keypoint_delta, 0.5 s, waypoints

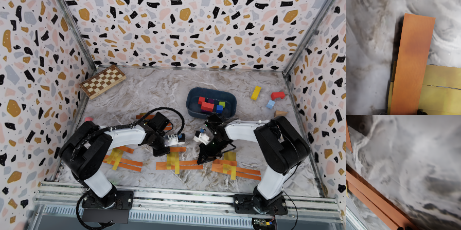R 103 878 312, -53 79 -32, 76 61 22, 0. L -42 875 371, 39 92 7, 16 0 -99, 24. Camera 893, -2 84 54, 100 2 0

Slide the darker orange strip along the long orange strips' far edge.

R503505496508506501510505501 L501497500498501508502502485
